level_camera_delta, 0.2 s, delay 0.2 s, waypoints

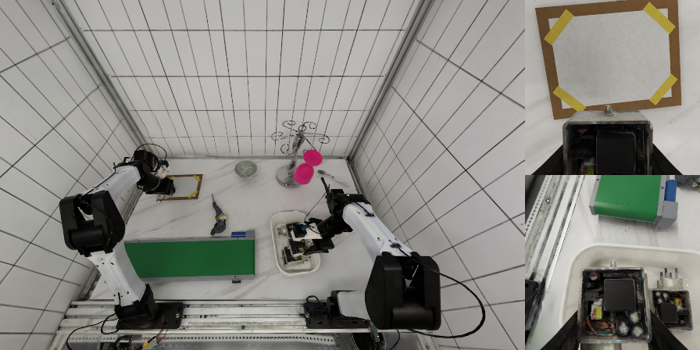R 143 671 249, -59 79 -14, -20 2 98, 59. L -440 713 508, 4 95 31, 100 -2 -7, 59. Camera 800, 0 76 65, 100 0 0

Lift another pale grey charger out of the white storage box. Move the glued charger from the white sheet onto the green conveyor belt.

R498488501501503502487 L487484451506502501486
